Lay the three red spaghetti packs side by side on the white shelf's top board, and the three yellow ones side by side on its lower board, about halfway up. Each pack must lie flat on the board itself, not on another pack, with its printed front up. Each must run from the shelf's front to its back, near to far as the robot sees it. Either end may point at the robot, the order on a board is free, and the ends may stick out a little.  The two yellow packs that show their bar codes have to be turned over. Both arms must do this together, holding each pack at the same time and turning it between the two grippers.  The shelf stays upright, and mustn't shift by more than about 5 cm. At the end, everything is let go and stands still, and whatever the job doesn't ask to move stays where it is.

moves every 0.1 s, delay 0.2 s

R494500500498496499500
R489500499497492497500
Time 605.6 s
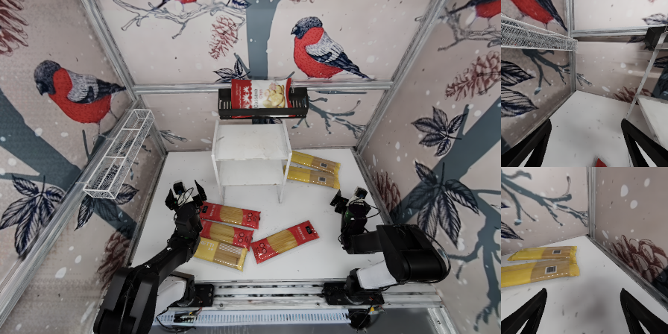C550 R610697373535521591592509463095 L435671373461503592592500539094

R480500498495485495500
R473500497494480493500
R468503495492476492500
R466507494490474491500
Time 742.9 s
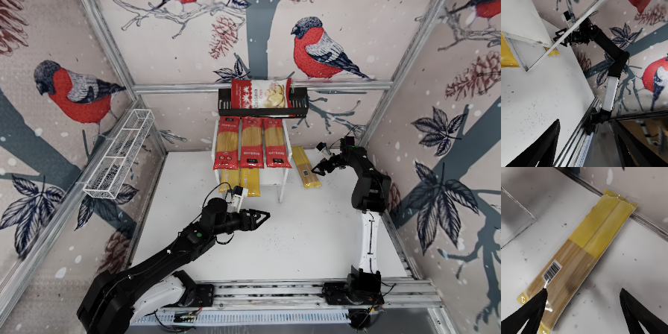C550 R588716429444576534566515574094 L515666334593524529534414462070

R497474522517493502500 L490483485479509482500
R497472523517494502500 L494486487485508487500
R497472522517495503500 L495488488487508489500
R497471523517495503500 L495489489489507491500
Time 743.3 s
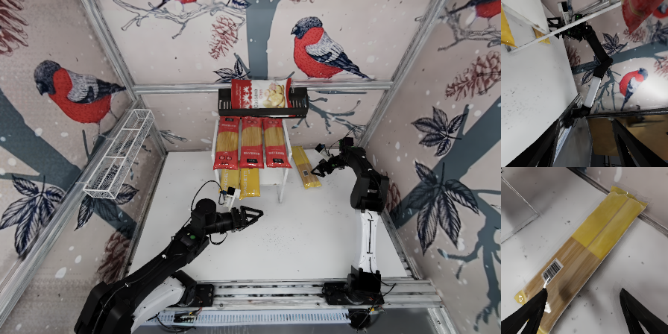C550 R587718428443576531562516577094 L511661332597513522518404479070

R497471524517496503500 L494491491489506492500
R498472524517496502500 L494493492490505493500
R499471524517497502500 L497495494493505495500
R498471524517497502500 L496497494494504496500
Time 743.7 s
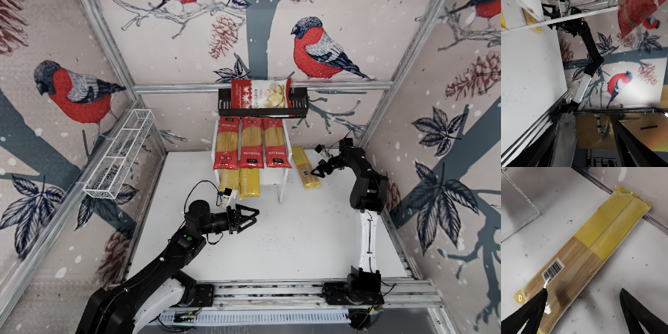C550 R587718428442575530561516578094 L509658330598507518509401488070

R498471524517497502500 L496496495494504496500
R498472524517496502500 L494496495493504495500
R498472524517497502500 L496498496495504497500
R498472524516497503500 L498500496497503498500
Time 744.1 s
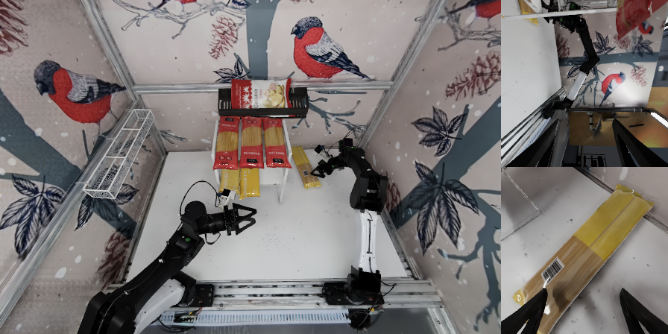C550 R587719428442576530560515578094 L507656329599503516504400494070

R498470524516497503500 L501500497
R498470524516497503500 L501502498
R498470524516498502500 L501503499
R499472522515498502500 L501503499
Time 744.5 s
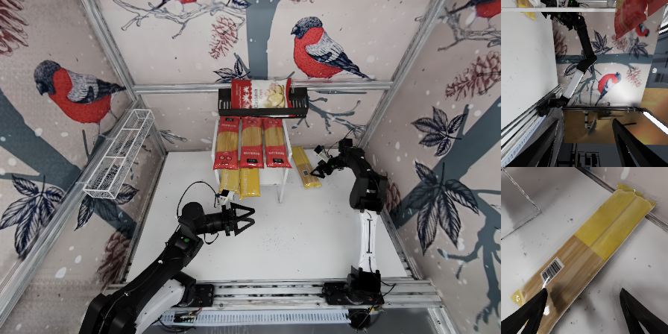C550 R586718429441574531559515579094 L507655329599501515501400497070

R500477519513499501500 L501504499
R501481515511499500500 L501504500
R502486511508500499500 L500503501
R502489507505500499500
